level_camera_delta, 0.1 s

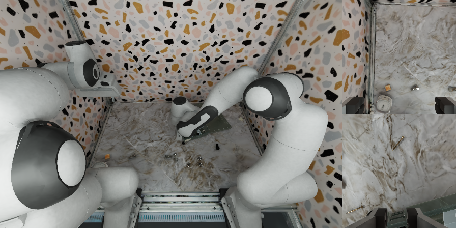R 50 794 531, -1 100 2, -9 -3 100, 21. L -338 511 521, 0 100 -1, 100 0 3, 78. Camera 894, 1 76 65, 100 -1 0

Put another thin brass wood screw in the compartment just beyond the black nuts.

R416506497497556500498 L500500500500500500500
